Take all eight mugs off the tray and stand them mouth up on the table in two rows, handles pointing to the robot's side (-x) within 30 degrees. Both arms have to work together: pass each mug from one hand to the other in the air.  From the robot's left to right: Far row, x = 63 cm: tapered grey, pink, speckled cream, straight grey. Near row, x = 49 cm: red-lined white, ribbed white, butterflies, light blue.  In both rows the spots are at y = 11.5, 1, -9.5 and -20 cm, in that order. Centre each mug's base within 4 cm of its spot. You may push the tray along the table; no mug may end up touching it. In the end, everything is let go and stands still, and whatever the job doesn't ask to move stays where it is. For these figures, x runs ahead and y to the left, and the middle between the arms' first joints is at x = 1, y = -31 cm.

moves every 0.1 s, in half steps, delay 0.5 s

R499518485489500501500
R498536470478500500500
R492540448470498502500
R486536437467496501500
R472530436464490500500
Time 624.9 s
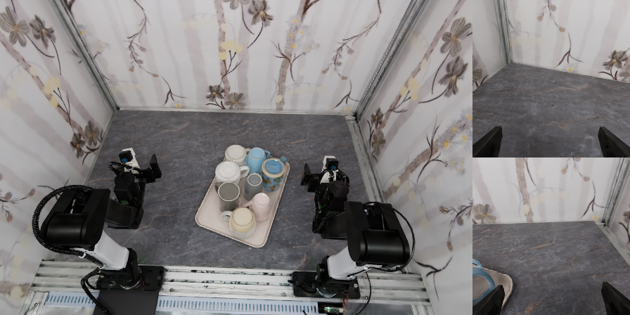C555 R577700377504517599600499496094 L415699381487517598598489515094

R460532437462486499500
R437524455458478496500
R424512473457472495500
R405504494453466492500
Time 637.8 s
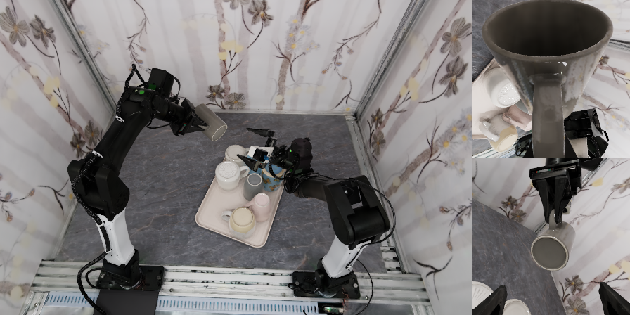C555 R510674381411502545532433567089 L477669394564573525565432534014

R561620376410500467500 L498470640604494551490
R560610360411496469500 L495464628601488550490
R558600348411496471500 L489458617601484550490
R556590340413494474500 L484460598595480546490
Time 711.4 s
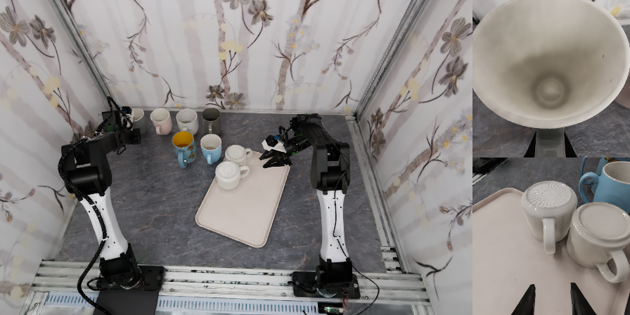C555 R527714386416549476472500596034 L393721428500572569600501499013

R451496496508502507500 L497484477
R465488497508502507500 L496468462496500500500
R472484494506502508500 L493444454497498499500
R480476496506500508492 L503400461509492496500
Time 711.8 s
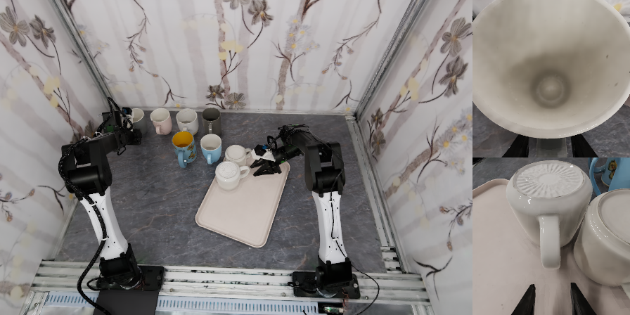C555 R516724382418551475472501596034 L393722428501573569600501499040

R486470498506500508492 L514372466519486493500
R489468501505500506470 L554366491530478485500
R491470500505500506473 L586370515538472478500
R487438493502500513485 L609384526540472473500
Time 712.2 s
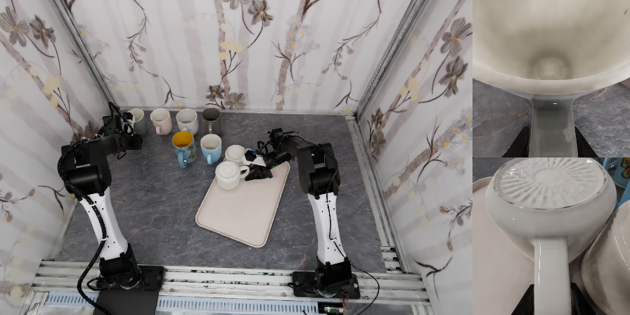C555 R511727380418552475471501596034 L393726423501577564600499499040

R482408487498502519486 L615394525540472469500
R483386479493504517486 L604394515540472464500
R483366475489508514490 L598390511543470461500
R480348483475522508490 L594388504543472456507
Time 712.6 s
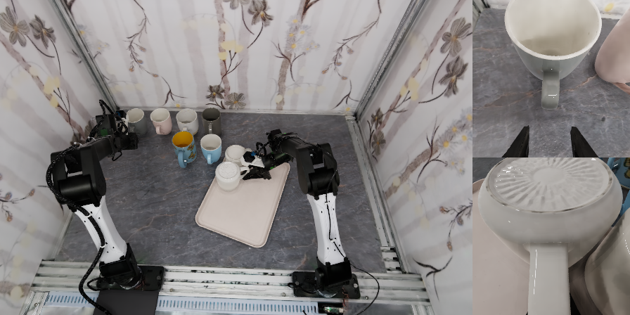C555 R509728379418551475471502596015 L395714417500573568600495505040

R479340488460538500490 L597386501544474453507
R474328506450554498490 L599388493542476450508
R472320521445564496490 L597388487540478446500
R471320528444568499490 L592388478538480443506
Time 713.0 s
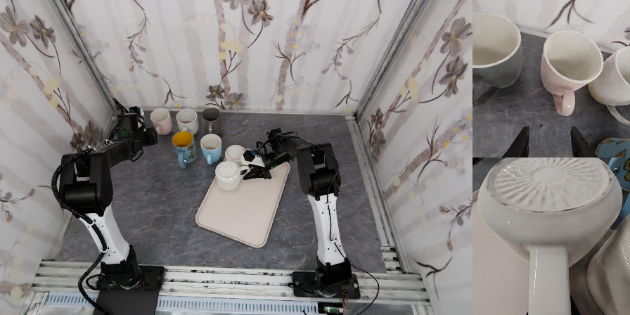C555 R509722378418551474473505596015 L419706417506563578596477512040

R472320530445570503490 L589390471538480438500
R475326526445572507490 L586390461537482435500
R479330521445574512490 L584392458536484433500
R482334518444574517490 L579392452532488430500
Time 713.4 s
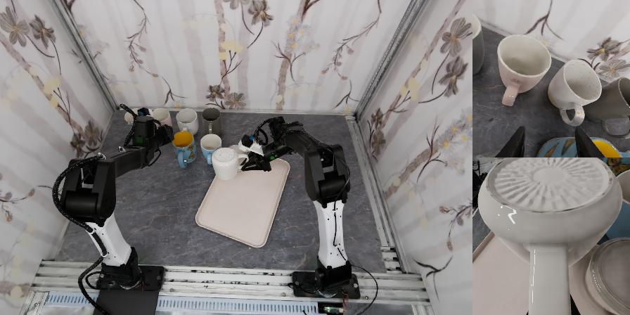C555 R508705377417552480492524597015 L434700415511553584589458515049

R483340515444574522490 L574392447530490427500
R486346507446570527490 L567396442529492425500
R487350502448568530490 L563398439528494421500
R489362496458558532490 L558402433525496420500
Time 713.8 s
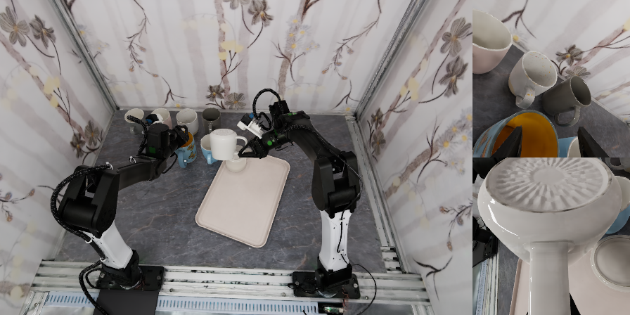C555 R505685380416554494532558575015 L453692407520539590572432513054

R490372494469550531490 L554402430521498418500
R493394495488532526490 L546402426520500416500
R493410495505518520490 L539404422518502415500
R492422502520508517490 L532412421513504415500
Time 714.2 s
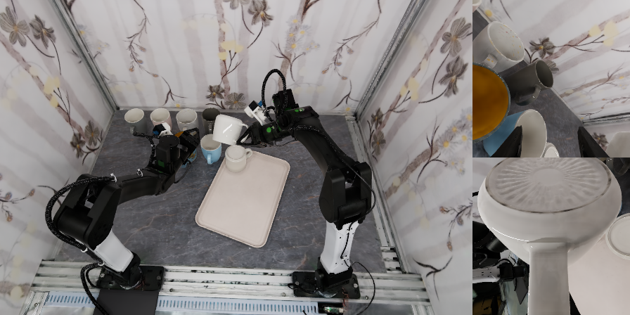C555 R505672380415553506551578537015 L465687398528526592551414509054

R492430506530502514490 L529416420511508414500
R491430509533500512490 L529422429506510419500
R491426509538498512490 L529430436504512424500
R491424509540496513490 L532434466503510438500
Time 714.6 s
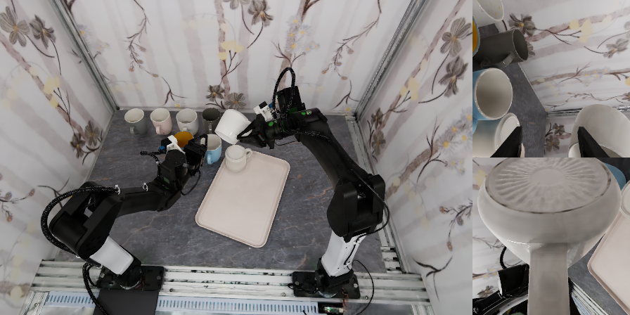C555 R505663377414550513550586496015 L477681385538510592516401504054

R491424509540496513490 L534442492503510452500
R489428510538496512490 L525454514504504469500
R491444513532496511490 L521460523506500481500
R490466516524496508490 L512460514507498487500
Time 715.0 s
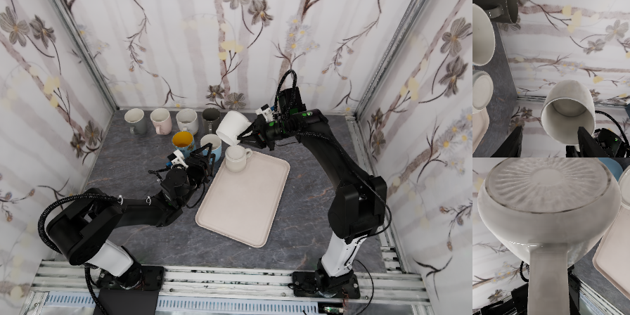C555 R505663376415551513550586490015 L485677373546498589484402506054

R494482519519498506490 L507460505507500487500
R494490514513498504490 L504462503508500489500
R496494511508498503490 L501464502506500490500
R496498506 L503466501506500490500
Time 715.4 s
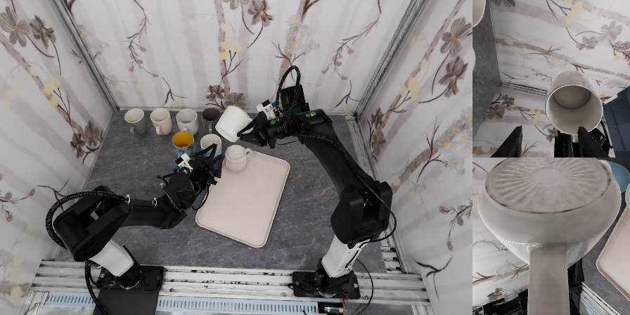C555 R505657375413547517548588498015 L489675373548493587471405508054

L503466501506500490500
L501468502506500490500
L500476500505498493500
L499484498
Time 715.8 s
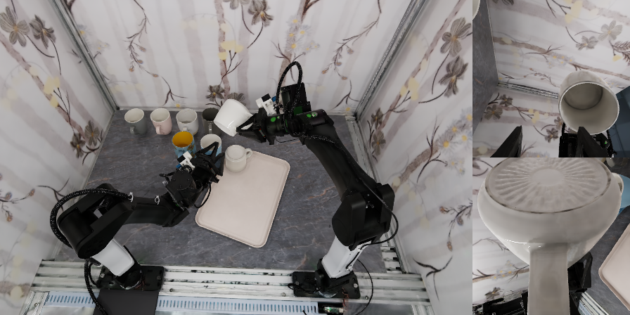C555 R504654377412543520545589506015 L490674374548492587470405508054

R499504503 L499490498
R499504503 L497494499
L497494499
L497496499
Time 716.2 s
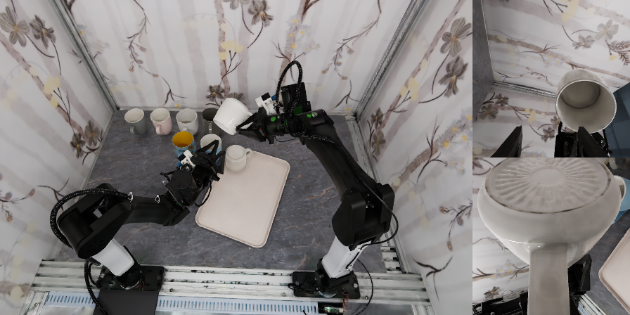C555 R504653377412543520545589507015 L490671374548489587467406506054

L499496498
L499496498
L499496498
hold
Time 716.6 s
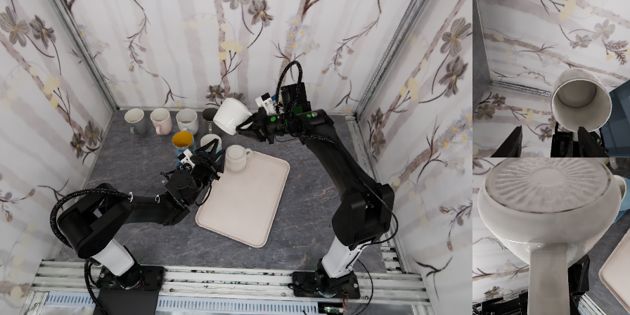C555 R504653377412543520545589507015 L490671374548488587466406505054

hold
hold
hold
hold
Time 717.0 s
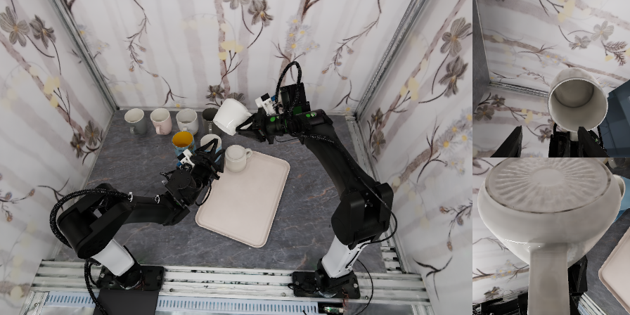C555 R504654377412543520545589506015 L490670374547487587466406505054

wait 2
R487500488500496500490 L493498504499496498500
R473502478499492498490 L484496508500492496500
R452506462501486497490 L472494516498486492500
R440508452500484496490 L463492521500484491500
R441512449499484494490 L463492521500484491500
R450514454498488492490 L460490522500482491500
R469514469498494492490 L469492518501486493482
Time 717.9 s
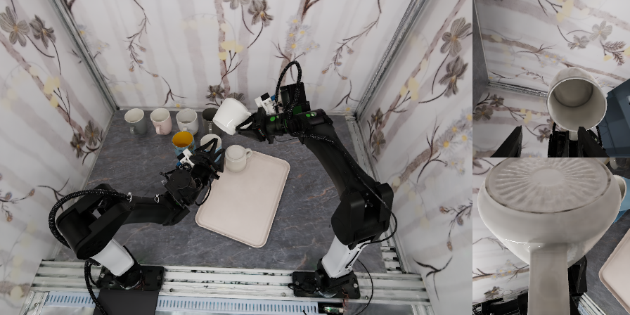C555 R503654377412543519545589507015 L490670374546487588465406504054

R481512480501498493490 L475494513500490496482
R493510495501502493490 L482494509500494496471
R501510502502504495490 L487496509501496497481
R504508504502504495490 L490498507501496497473
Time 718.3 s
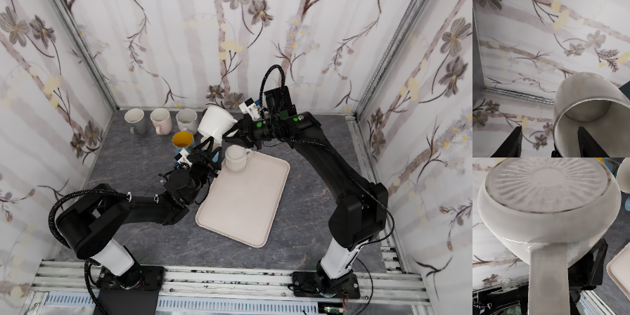C555 R493654368410543509544589512015 L486669376541486590463407503054

R503506505 L492502506499498498482
R503506505 L496502504501498502491
R503504505496506497490 L496502504501498502491
R503504505496506497490 L496502504501498502491
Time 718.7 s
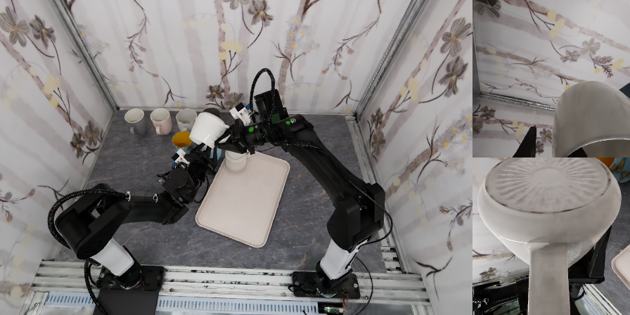C555 R488655364411544504545588513015 L484669377537485592461408501022

R503504505496506497490 L496502504
R503504505496506497490 L496502504
R508532503486508489519 L496466497512500492492
R515560499475512481519 L496430491522502482492
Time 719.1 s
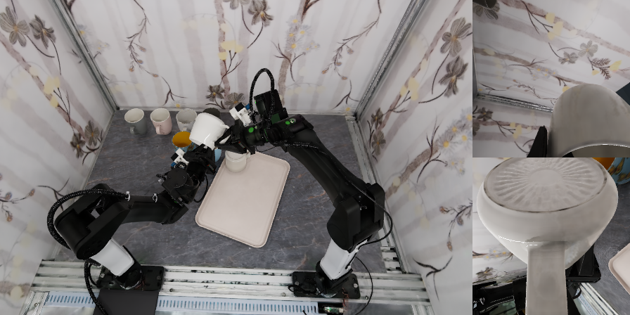C555 R488655364411545505545588516015 L483668378536485592460409501009

R515560499476510483516 L488438486524508481492
R513560496479506484500 L481446480525514483492
R513558491481502485500 L456486484519514493492
R513560491483502484500 L432522489512512501492
R516570501492496479500 L437534539500502527492
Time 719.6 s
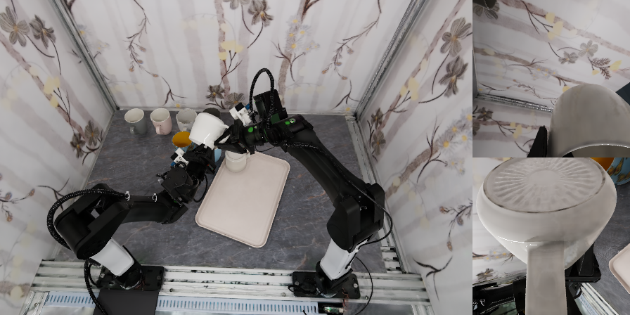C555 R488655365411546506546588514032 L483668378535485592460408500009

R520580508501490475500 L459532583491496549492
R528588524515482468500 L490500606489494559492
R536582536529478465500 L507482613487496563492
R545582545542468463500 L510466600485498564492
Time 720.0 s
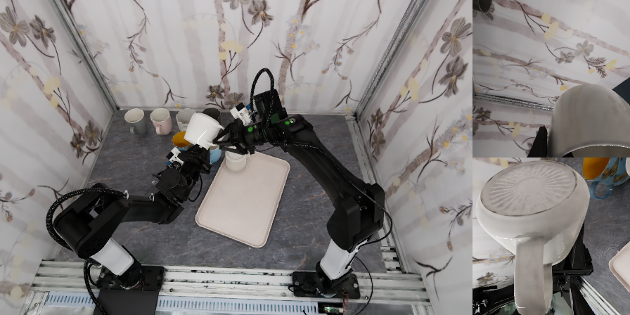C555 R488655365412547507547587512032 L477670379537483591460408499009

R549590545546460459500 L502460593483498564492
R553600543547452456500 L491458581480498564492
R553608538546448454500 L483454573479498564492
R552602532545442455500 L473454563478500567492
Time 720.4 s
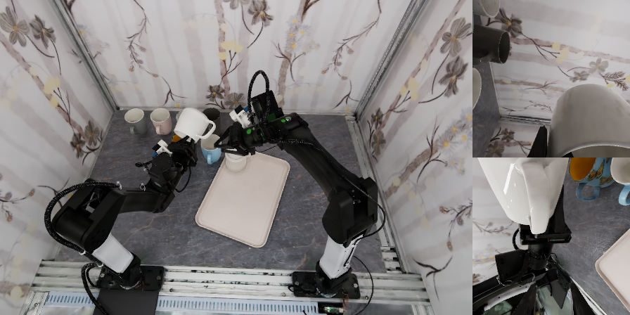C555 R490663369417555507555581520032 L467674395532498595485401504009

R551594530544438458500 L466452557476502568492
R552588528543434461500 L458458550472506570492
R555590521538430461500 L453462544471508571492
R557592516535428462521 L445472534469512572492
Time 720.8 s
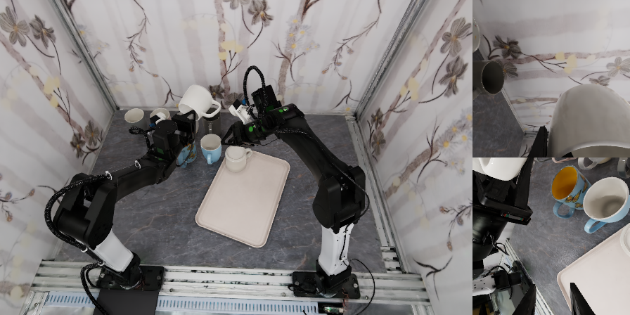C555 R494671378424564509560565547032 L466666409527513595511401510009

R557594512530426462521 L440480528467514572492
R558592504527428464531 L436496519464518572492
R557590503521430467520 L430506513462520571492
R550578497515440472531 L426524495456526569492
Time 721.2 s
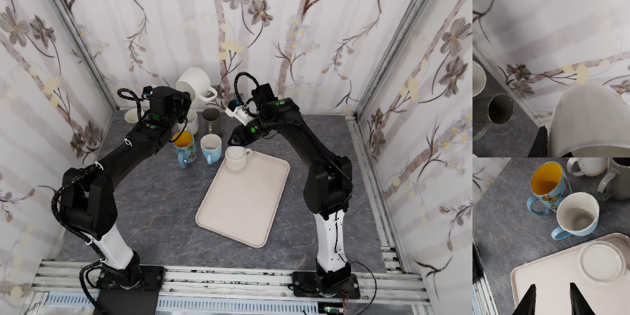C555 R500683388434575509550534580032 L458655421518534592546414522009

R543570496511448477521 L422536483452528569492
R533554490503464483511 L417552463447534564492
R522542491497476490500 L415564451444536562492
R519534484492486493500 L416578435441540556492
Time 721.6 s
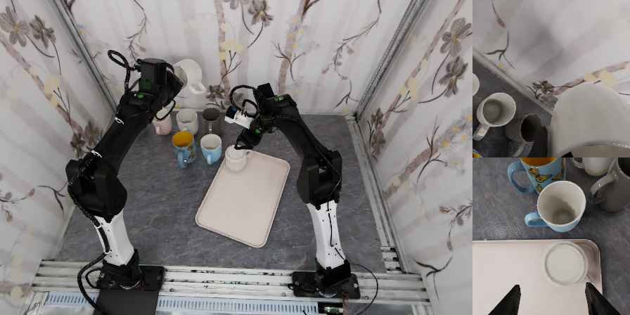C555 R506692395442581507528512595067 L448651428509550586571436530009

R518534478487492493500 L419586427438544551492
R516534474483494493500 L424600420435546544492
R515534472483496493500 L428608420434548538492
R515534472483496493500 L436608429443542529492
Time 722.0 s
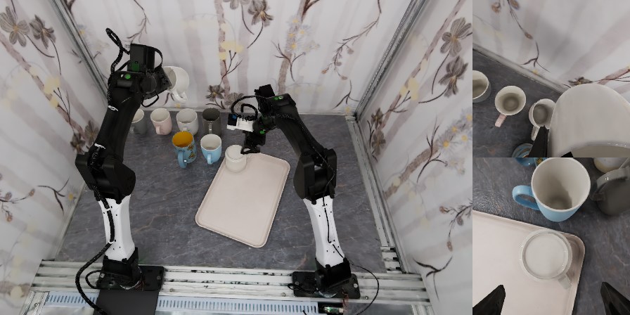C555 R509697399447585506507497600092 L434655429498568573590470531009

R517536471481496494500 L444608441450538521492
R515534472481498494500 L463606471472524512492
R513530478484498495500 L481584503497512504492
R507520483489500496500 L498576510509504500492
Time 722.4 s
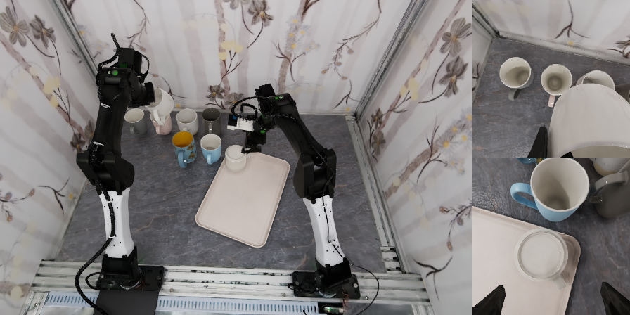C555 R510697400447585507504494600092 L418668420488586550598503518009

R502508490 L506552513515502499492
R500500496 L506524508517500498492
R496492502 L507510505515500499492
R496490502 L505500502511498499492
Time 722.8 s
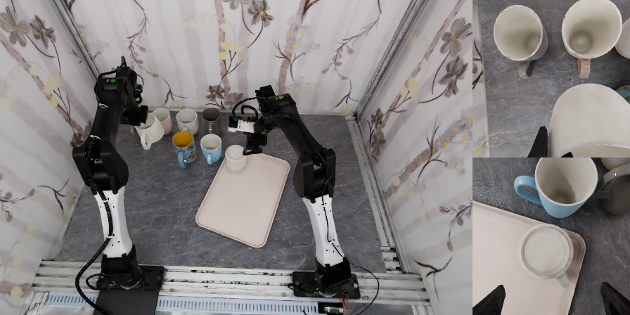C555 R511700398449586503502498600092 L408691412485596525599515500009

R496490502 L507498496509498500492
R496490502 L506496490506498499492
R496490502 L505500484502498499492
R496492502 L508502480496498500492
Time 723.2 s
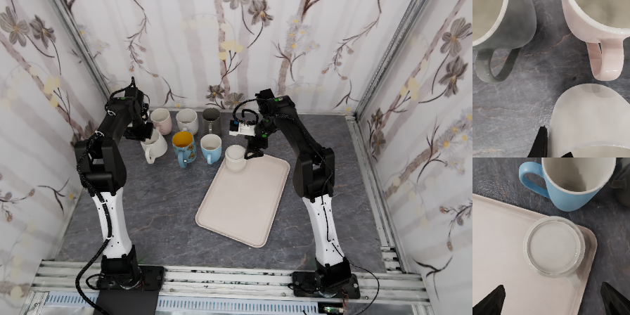C555 R512703396450587499502503600092 L408710411486596522599515497009

R498492501 L512506480492498502492
R499492503 L512504480492498502492
R499492503 L510504479492498502492
R498492501 L507504479492498502492
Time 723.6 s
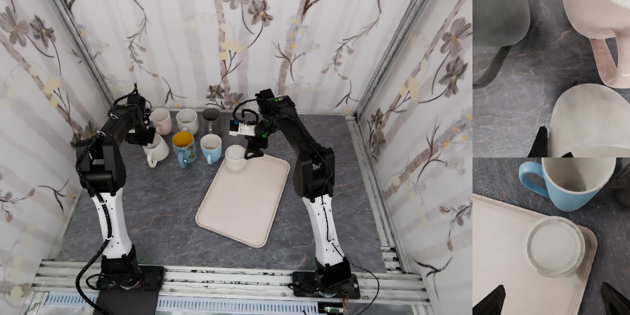C555 R512703396450587499502503600092 L408716410486597522599515497009

R498492501 L508504480491498500492
R498492501 L510504479493498499492
R500494500 L510504479493498499492
R500494500 L510504479493498499492
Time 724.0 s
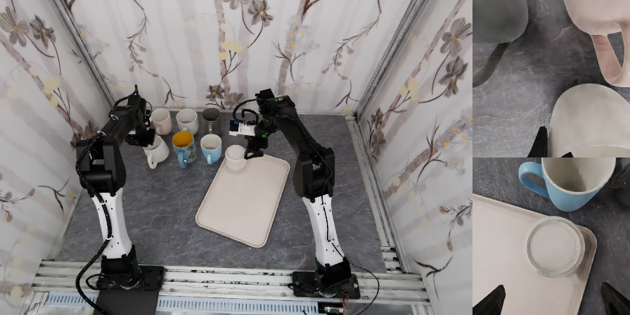C555 R512703396450587499502502600092 L408716410486596522599515497009

R500494500 L508504480493498499492
R500496500 L507504483493498499492
L505502484495498498492
L504504485494500496492
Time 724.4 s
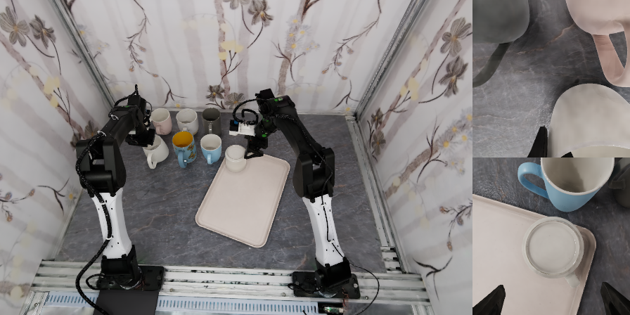C555 R512703397450587500502502600092 L408716410485596522599516497009

L503502487495500498492
L503502492
L502502495
L503502496
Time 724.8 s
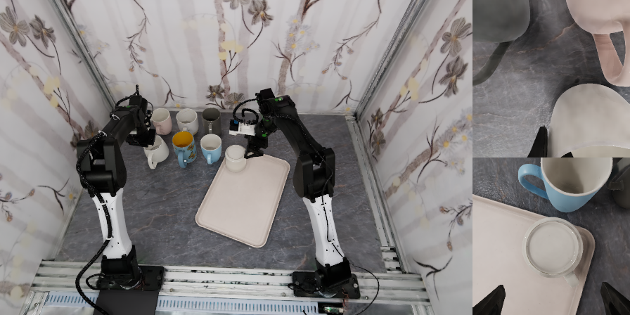C555 R512702397450587500502501600092 L408716410484596522599517498009

hold
hold
hold
hold
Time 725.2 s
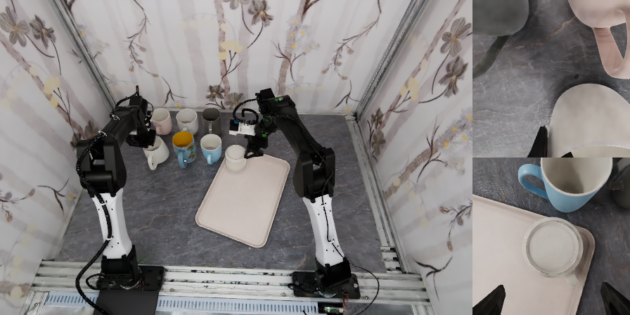C555 R512702397450587500502501600092 L408716408484597521599517499009

hold
hold
R491496509506502504500
R483492520513502507500
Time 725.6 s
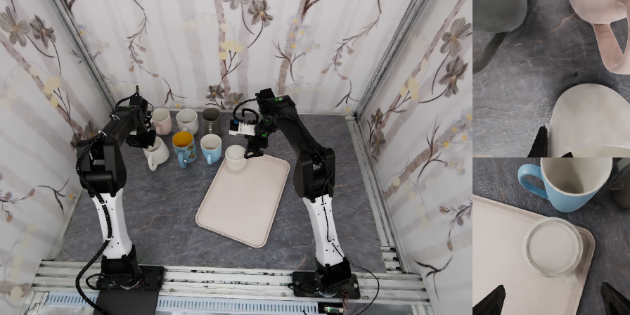C555 R512702397450587500502501600092 L408716408484597520599516498009

R475504517513502507500
R469520509510502506500
R468532498504500503500
R472534494500498500500
R490530498497500499500
R507534501495500498500
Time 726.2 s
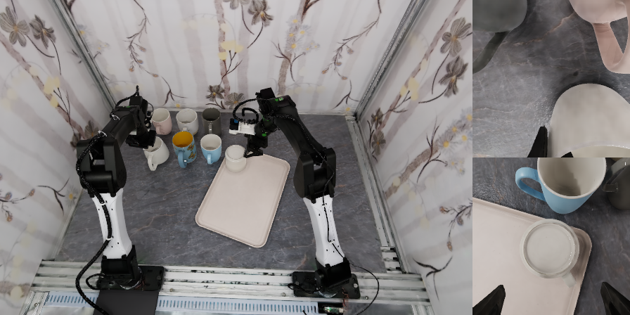C555 R511701398449586503504499600092 L408716408484597519599516498009

R512532501494500496500
R507528501
R507528501
R507526501
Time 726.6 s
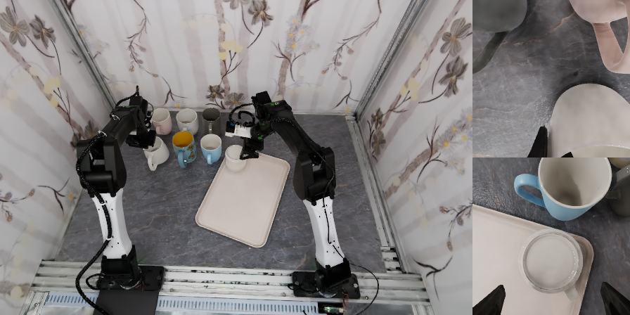C555 R508704397448585504503497600092 L408716408484597519599516498009

R507526501
R507526501
R505526502
R505526502
R503522501
R502514499
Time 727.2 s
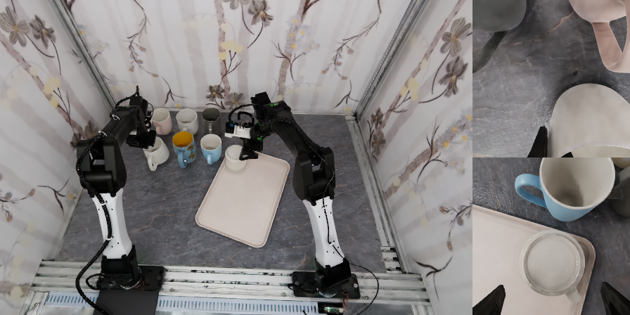C555 R508705397448585504503498600092 L409716407484597519599516498009

hold
hold
hold
hold
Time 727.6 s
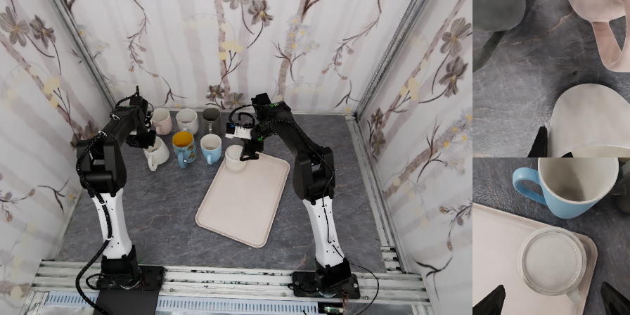C555 R508707397449586502504499600092 L409716407485597519599516498009

hold
hold
R490514507504502503500 L499506494496500500492
R479528513506502504500 L498512487492502502492
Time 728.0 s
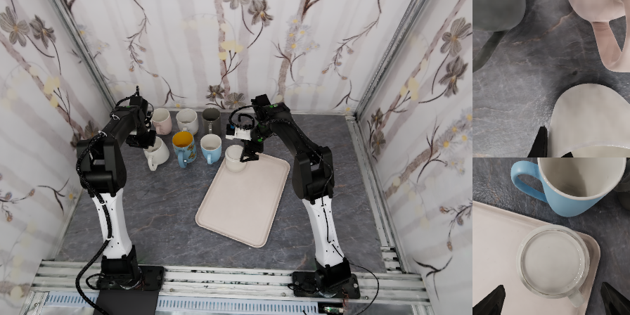C555 R508708397449586502503500600092 L409716407485597519599516498009

R468546512505502502500 L498512487494502501528
R458552510 L499512489494502501528
R456554506501502502500 L498512487494500501521
R461558497 L496512484492500502500
R471548496496504500500 L498486474490500503500
R479538495 L504464467490498503500
R484522499497504499500 L517426485504498498500
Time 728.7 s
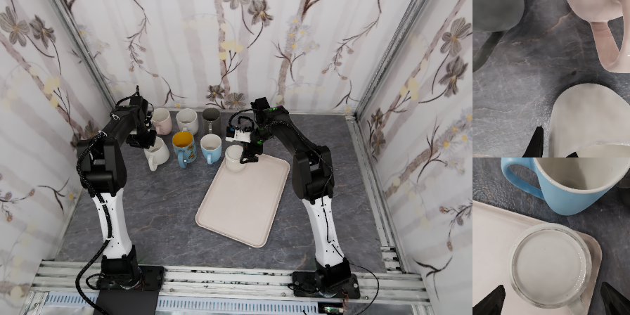C555 R507713398449586504503497600092 L409716407486597519599515498035

R487516496 L529394504517496494500
R488512495497502499460 L565382546549494478500
R488510495497500499460 L597376581578492463500
R491466496503500505460 L615386577584496453500
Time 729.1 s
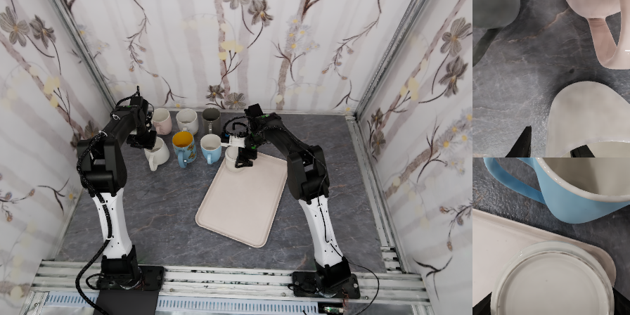C555 R503720397449586503503499600092 L410716406486598516599515497036

R491424496508498512460 L623394570584500449500
R505406484506502513460 L617392551579504447500
R517390471503506514490 L613382537576506446500
R506352477497528530490 L610364519575510444505
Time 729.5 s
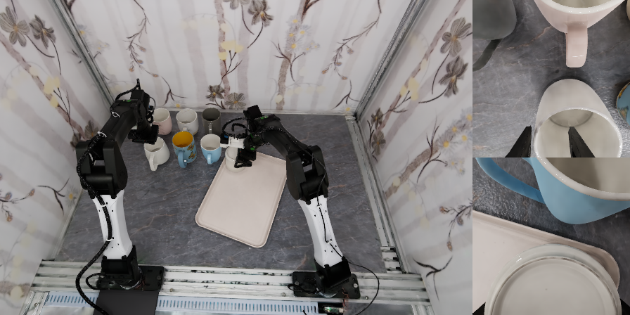C555 R503721397449586503503499600084 L418705410493595530600507499036

R490320494494550546490 L609354503576514442505
R461302502484566562490 L604350479571518442507
R436298503476574572490 L600350463570520443505
R424302496466570580490 L594350442567524442507
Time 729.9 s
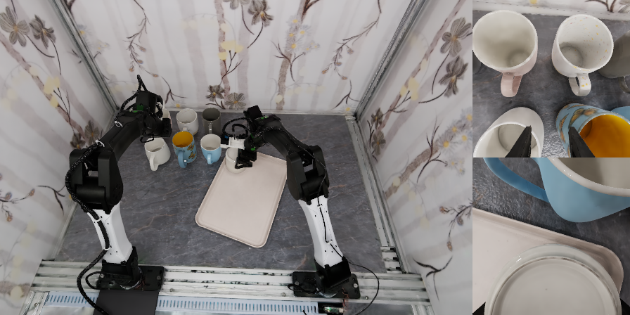C555 R504720395450587501504501600084 L435698414514582555599487495036

R423308489460566581490 L588350425565528443505
R425308480454556583490 L574352407563532446507
R424304469453548584490 L566352395563532446505
R433308460448542584490 L555360378560534450500
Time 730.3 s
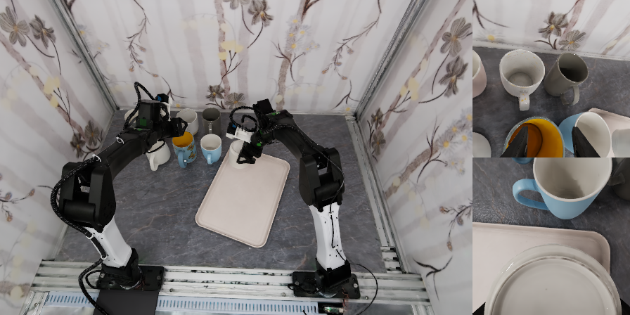C555 R506703392442581509528510596084 L452686411537558573592465481044

R441312454446538583490 L549368366558536451500
R453320447439532580490 L536380352555538454500
R461328444437526579490 L527390343555538457500
R468336436437518574490 L514406345550536461500
